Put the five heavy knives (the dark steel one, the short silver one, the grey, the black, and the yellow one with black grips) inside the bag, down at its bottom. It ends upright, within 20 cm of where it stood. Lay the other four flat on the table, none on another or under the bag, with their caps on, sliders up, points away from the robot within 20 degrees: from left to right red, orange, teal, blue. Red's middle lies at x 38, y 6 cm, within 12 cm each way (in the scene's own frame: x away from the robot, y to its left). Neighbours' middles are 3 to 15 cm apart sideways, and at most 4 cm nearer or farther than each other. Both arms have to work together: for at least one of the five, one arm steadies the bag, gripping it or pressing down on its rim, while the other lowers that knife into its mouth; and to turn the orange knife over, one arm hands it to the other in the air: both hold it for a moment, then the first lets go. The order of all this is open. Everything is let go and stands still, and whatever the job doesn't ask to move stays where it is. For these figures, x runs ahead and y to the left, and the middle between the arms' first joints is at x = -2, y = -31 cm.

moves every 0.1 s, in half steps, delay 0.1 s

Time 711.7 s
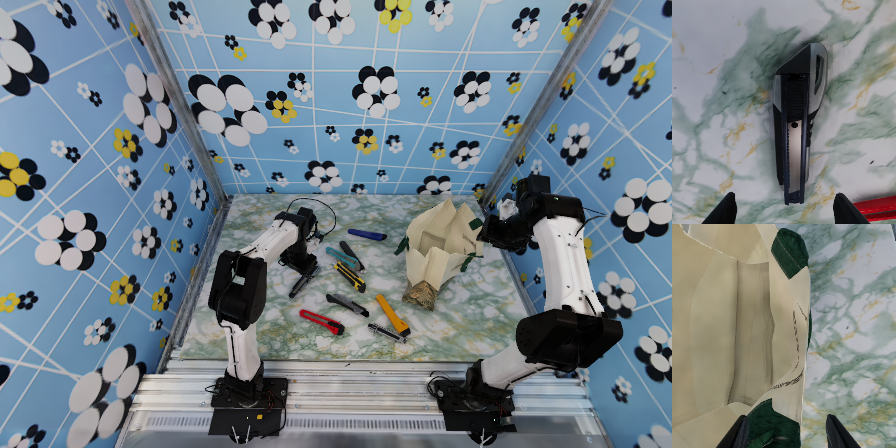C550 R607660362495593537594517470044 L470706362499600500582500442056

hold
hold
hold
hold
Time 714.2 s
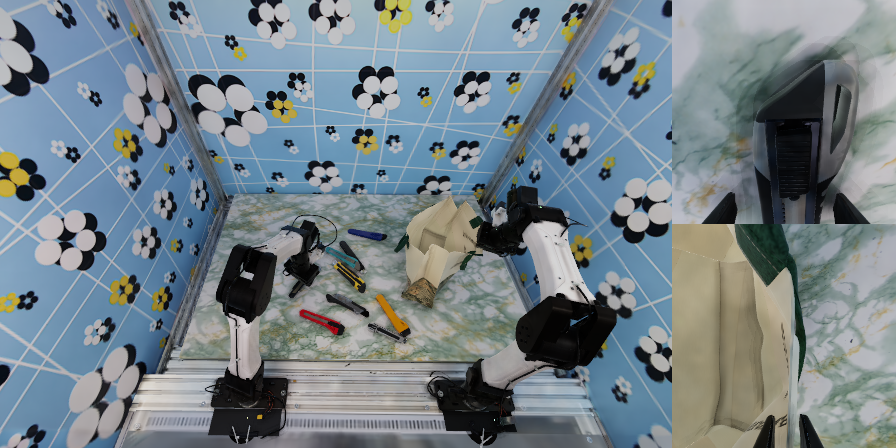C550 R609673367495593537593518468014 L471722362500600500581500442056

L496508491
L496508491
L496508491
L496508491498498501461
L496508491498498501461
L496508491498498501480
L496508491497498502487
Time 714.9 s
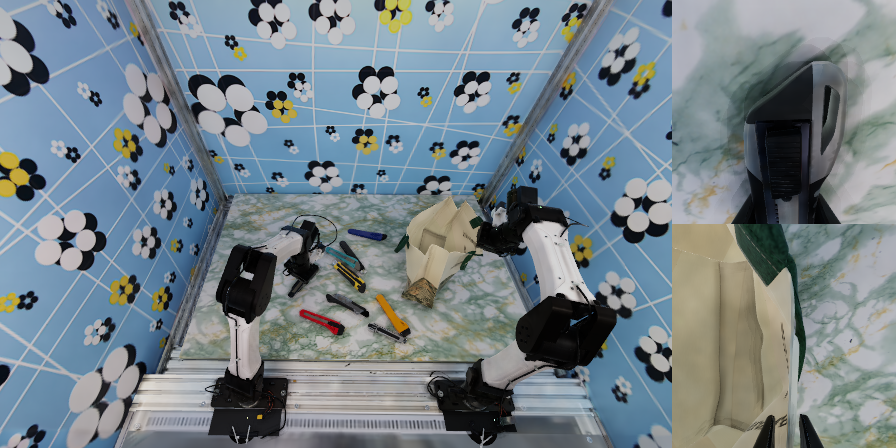C550 R609673367495593537593517467014 L471722362500600500581500442032

L496508491497498502487
L496508491497498502487
R508480497 L497508492
R517464496500504500490 L497508492
R550460492500512500490 L497484492
R583466490500520500490 L497460492
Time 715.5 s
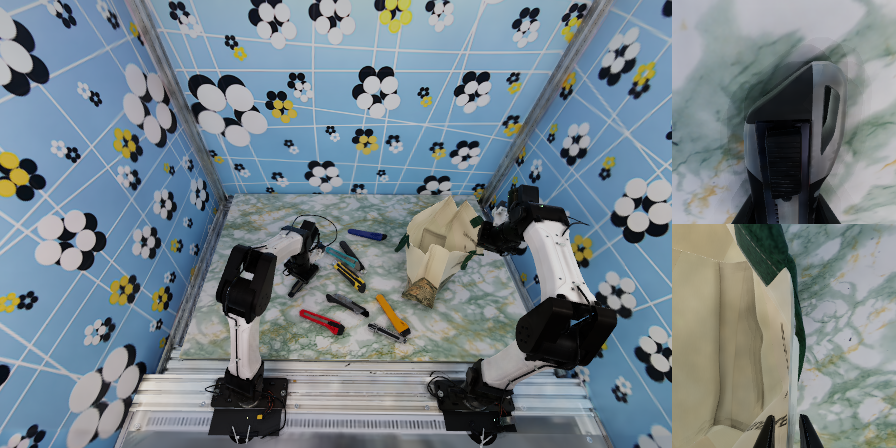C550 R610671367496593538593518467014 L471722362500600500581500442032

R607490483496526501490 L504412488497498495490
R610506481492524503490 L512368489499496488490
R596516485495520503490 L539332479504490466490
R585520490497518502490 L558312461504486449490
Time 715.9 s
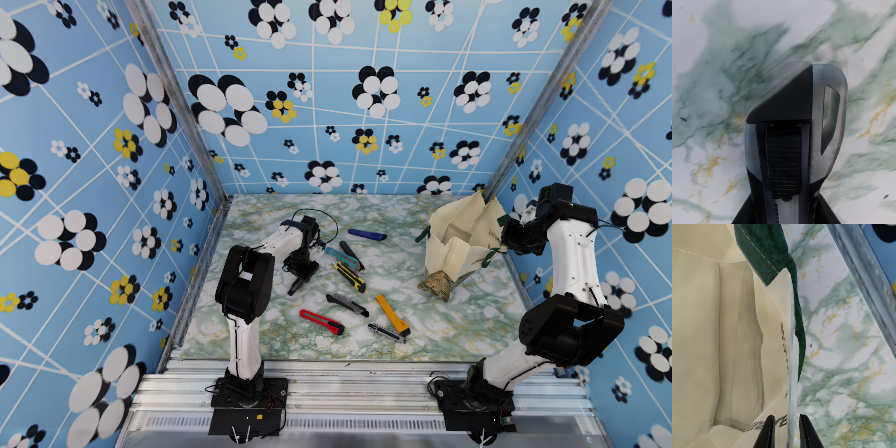C550 R627668364503592538587517453014 L472714362502600497581497442032

R554526497499510503490 L579318439497486432490
R531534506 L596330428494486420490
R513530508 L608348424489492413490
R506522508 L614352425487496407490
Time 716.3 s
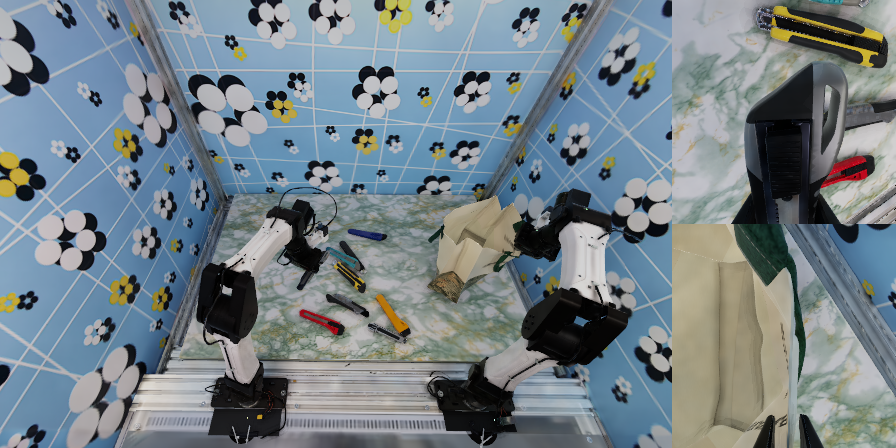C550 R635671362506593536583516446014 L483690355532595499580473446032

R507508510502498503531 L616354426488502404490
R506506508502498503531 L619354426490508403490
R506506505502498503524 L615352431494514402490
R507508503 L611346439500518403490
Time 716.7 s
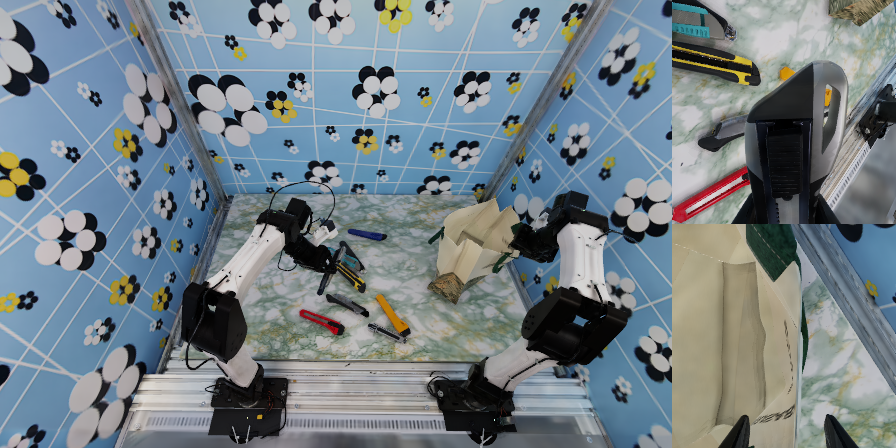C550 R635672363505593537583517447043 L499673344567574492562439451032

R507486495 L594352450502522411490
R503466491 L580358458505524419490
R496426481 L558376468508522434490
R487394470499496498500 L541394472509518446490
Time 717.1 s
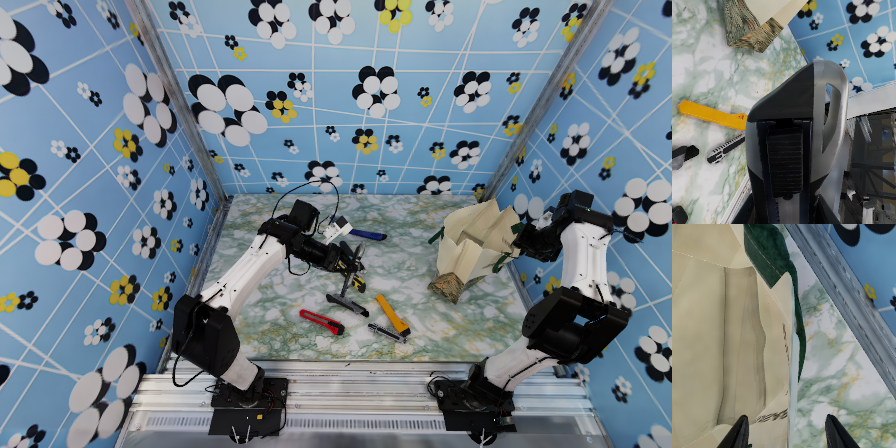C550 R637669363505592539583518447044 L513659338588545484532420450032

R455378456503490498500 L523414480509514460490
R427380443502486499500 L510432483511510470490
R395396434506482505500 L503444486513506479490
R369396432515478512500 L500452486512506482490
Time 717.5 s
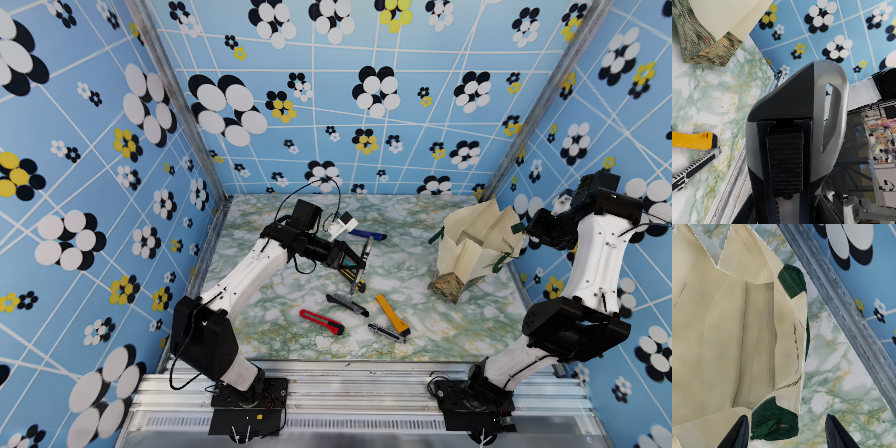C550 R633650361507589544585518451044 L517653337593532481519416450032

R347412432525474522500 L499456484512506485490
R337426439533474531500 L499456484512506485490
R329456447536472543500 L498462487511504488490
R328478460538470552500 L499474491507502493490
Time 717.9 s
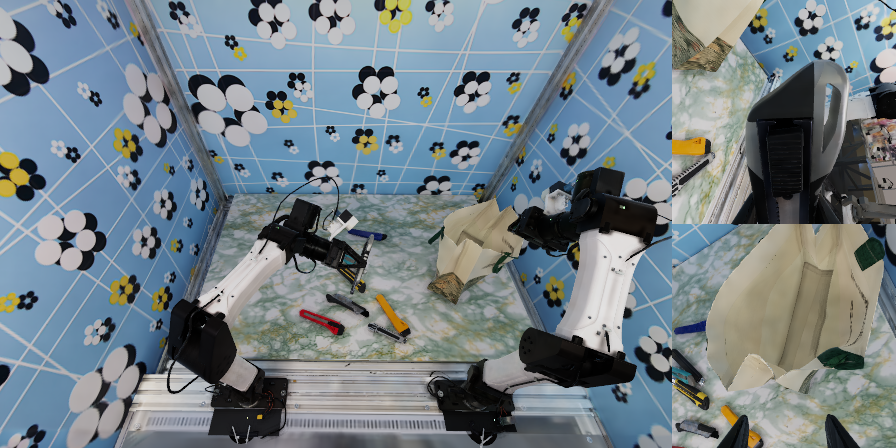C550 R610637351492582556590531468044 L517649336594529480514416447032

R333490476541468560505 L501490497
R337490488544466562505
R343492493547464562505 L501506504
R349488494548462564500 L502506503
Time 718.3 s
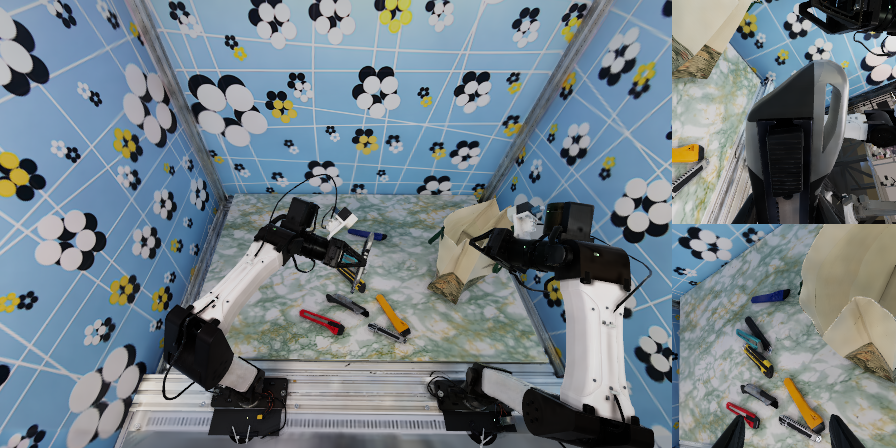C550 R584641343460567563581558489049 L517646335594526480511417445032

R357484493547462565500 L502506503
R362480492547460565500 L502506503
R370478490544460564500 L501506504
R378474484543462563500 L501506504
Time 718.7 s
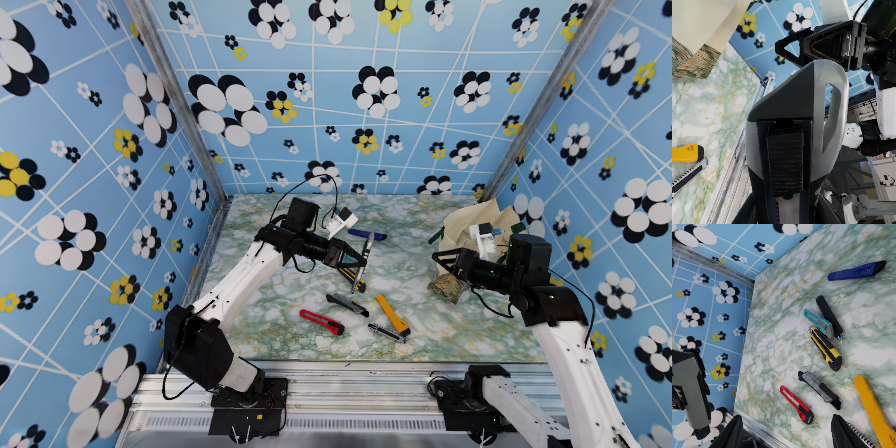C550 R561649339431541559560579515050 L517646334594526480511417445032

R390466481539464561505 L501506504
R398460475539464561505 L501506504
R409456473537466557500 L501506504
R414458466534468557500 L499506503
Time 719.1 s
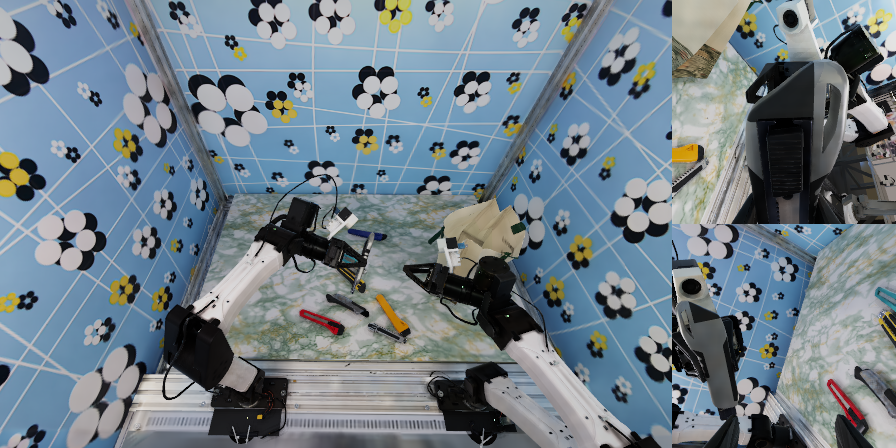C550 R542656335412515546532589532055 L517646334594526480511417445032

R424454462532470553500 L499504503
R433456458528474551500
R450450462524480546500
R462442463526484545500
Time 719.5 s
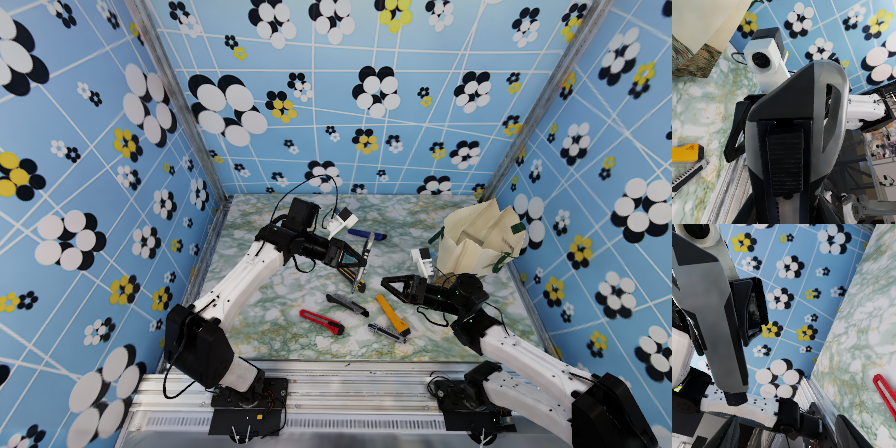C550 R528661329404497529508592538055 L517646335594526480511417445032

R476442472523490537500
R485452479519494531500
R495454486514498524500
R502462492512502518500
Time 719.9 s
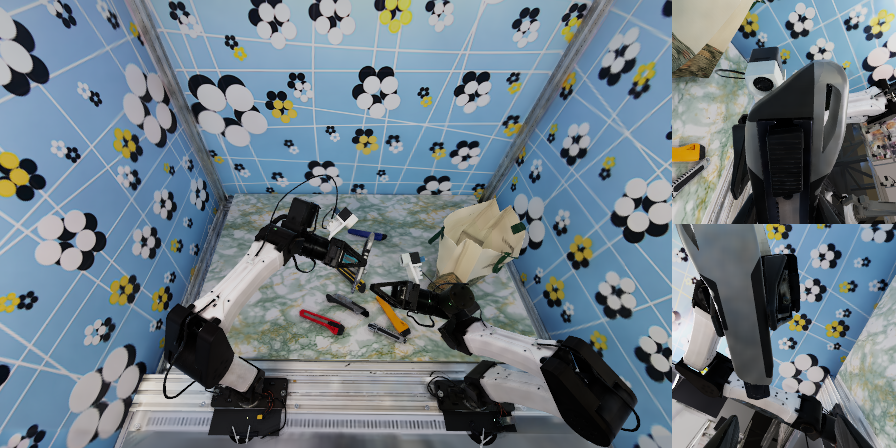C550 R523658325404483520493589544055 L517647335594527480512417445032

R505472497507504514500
R503480498504504509500
R503486501502504506500
R501490502501504504500
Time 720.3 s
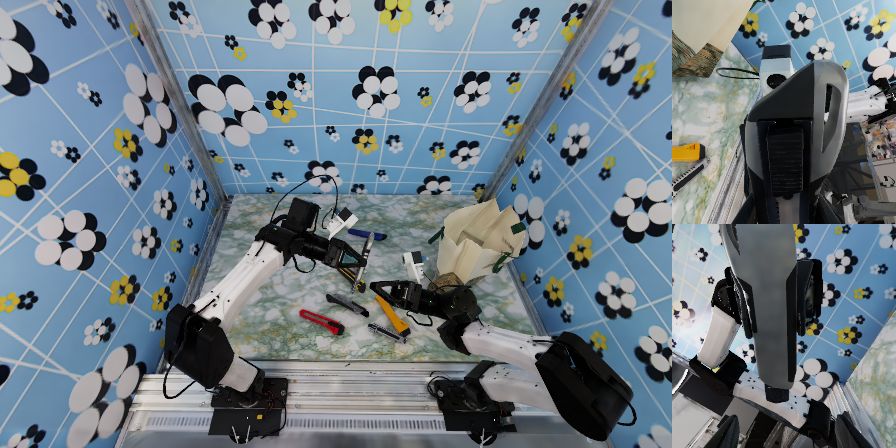C550 R523655324404477519488587548055 L517647335594527480512417445032

R501492502
R503492501
R502496499
hold
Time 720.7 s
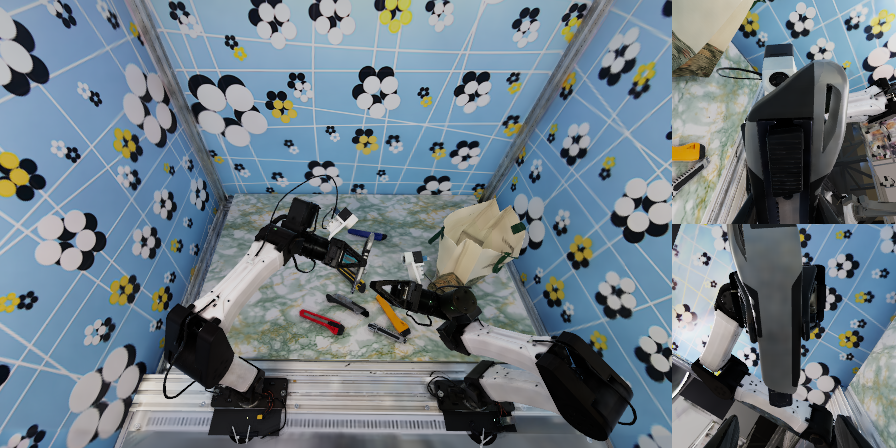C550 R523654324405476520488587548055 L517647335594527480512417446032

hold
hold
hold
hold
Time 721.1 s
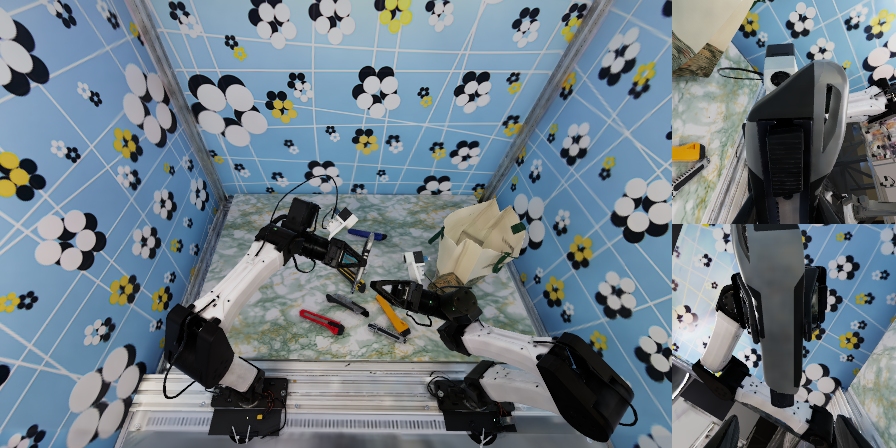C550 R523654324405475521488587548055 L517647335594527480512417445032

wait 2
R483498504
R467492508
R447486514
R438480526
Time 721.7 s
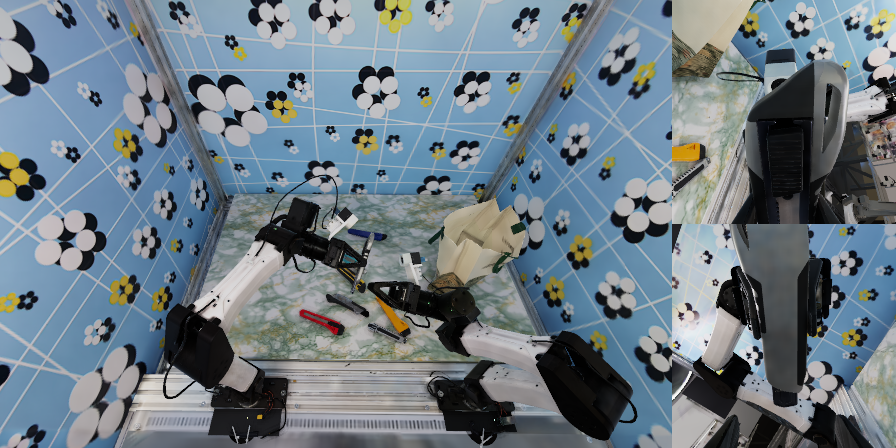C550 R520654323405475519487587547055 L517647335594527480512417445032

R441480528
R449486528502506499500
R464492525502506499500
R474494522
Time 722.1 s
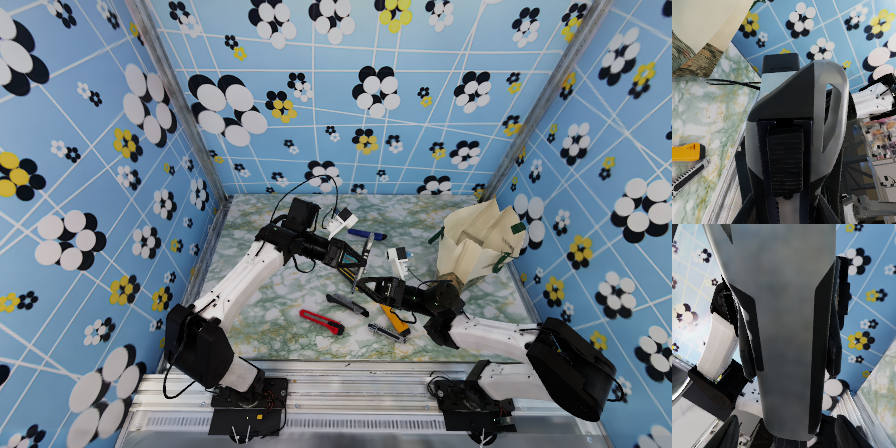C550 R512651325405475518486587547055 L517647335594527480512417445032

R484496518
R488494515
R491496511
R491498511
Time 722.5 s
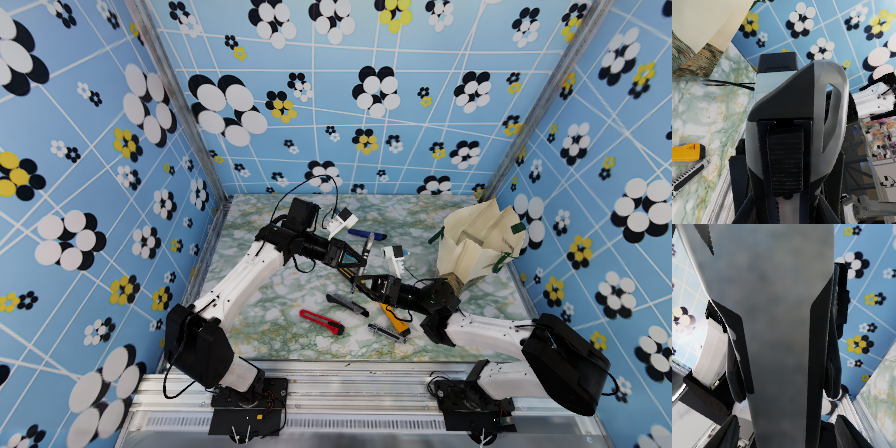C550 R510650326405474519486587548055 L517647335594527480512417445032

R492498510
R492498510
R494498509501502497460
R496500505501502497460
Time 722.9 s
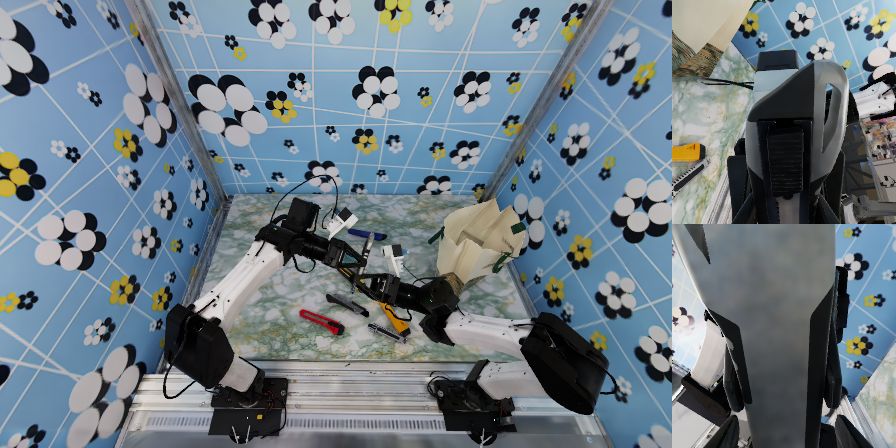C550 R509650327405475520487587548046 L517647335594527480512417445032

R498500504499500498479
R499502503499500498486
R499502503499500498486
R498502501499500498486
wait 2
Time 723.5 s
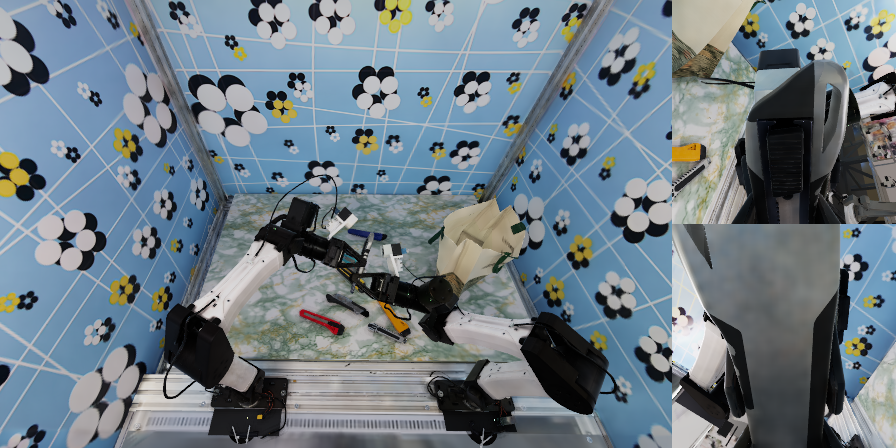C550 R509650327405475520487587548030 L517647335594527480512417445032

hold
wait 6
L502500499500502500523
L502500499500502500523
L502500499500502500517
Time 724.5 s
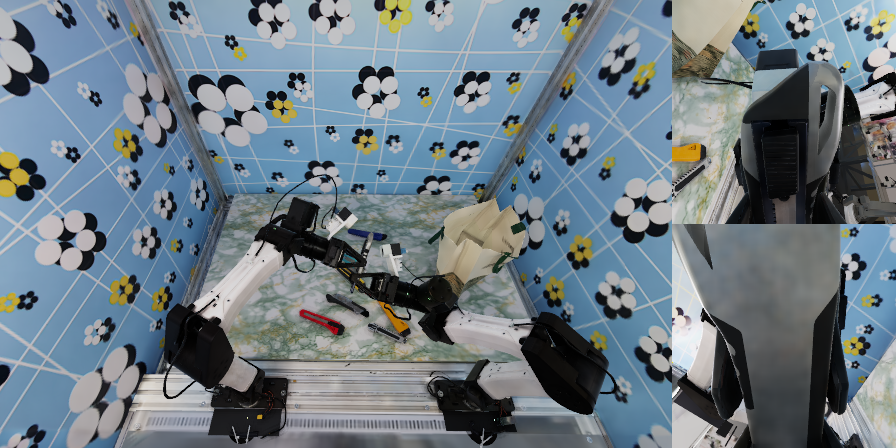C550 R509651327405477520489588547030 L517647335594527480512417445045

R503486498505500507490
R505482497507500507490 L500496500
R505482497507500507490
R526490492506500508490
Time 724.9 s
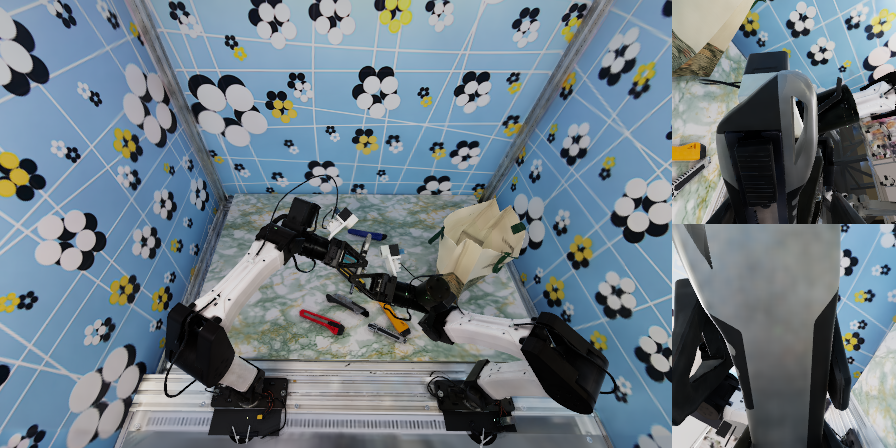C550 R508652328404479520490588546030 L517647335594527480512417445053

R545498488505500507490
R583512487500502500490
R612516487495506496490
R620502503486512490490 L482496502
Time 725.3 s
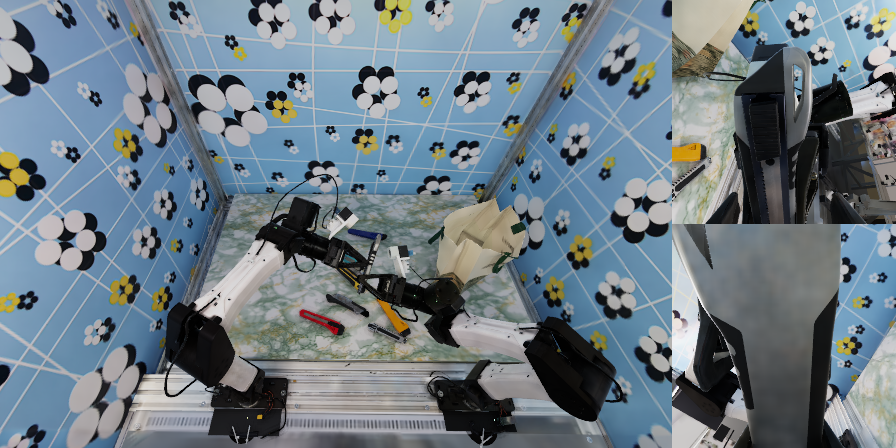C550 R517653328406477524491587548030 L517647335594527480512417445053

R610502519476516482490 L466490506
R593510541460522474490 L445484511
R582522556447524468490 L425482517501498502500
R576522565436528466490 L463478535520500508495
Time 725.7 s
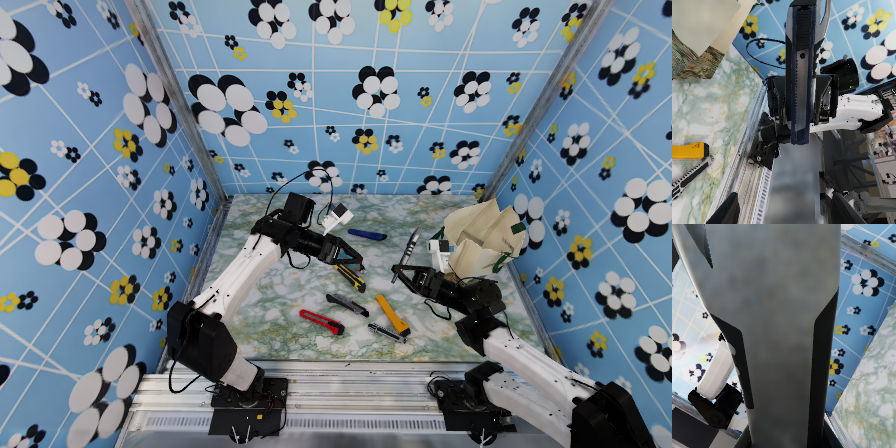C550 R537645333410480539501588547030 L512644337594527480512418443053

R579524567433530466490 L508478548539502515495
R584528566426534466490 L576486555554500519479
R590530565423538465490 L620502559561494522482
R595532561420540468490 L648516564560484520477
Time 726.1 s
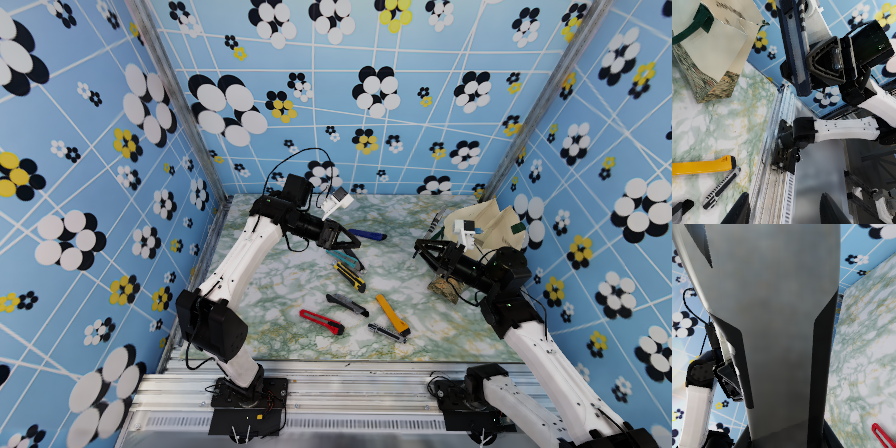C550 R551639347420504560521595522030 L516639344593534484512432428036

R600538558418542469490 L656518580561474514485
R605544552418544471490 L657518592559462508482
R606546546417544474490 L658512593560458503489
R608550538418544476490 L658508591561454497488
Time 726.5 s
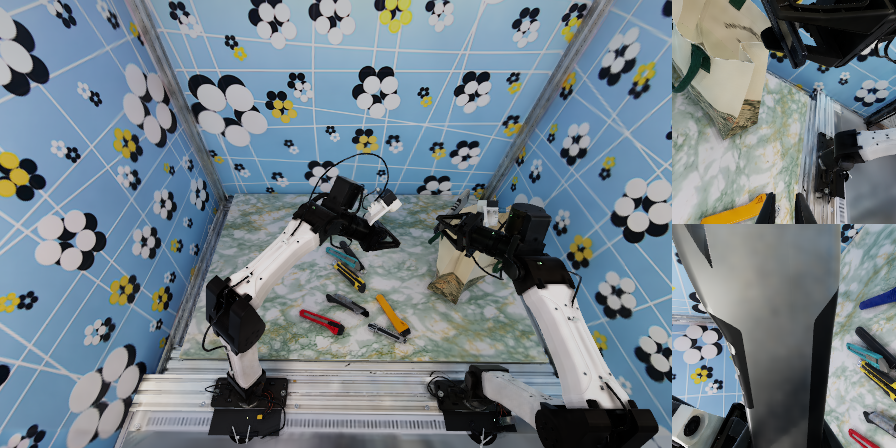C550 R567636362439535571535592484030 L542644348589544495518455413008

R611554531419546477490 L660504589560452493495
R611564521419546477490 L653504587558450489500
R612572516419548480490 L649504585556448486500
R609584508420548482490 L626502579550450485500
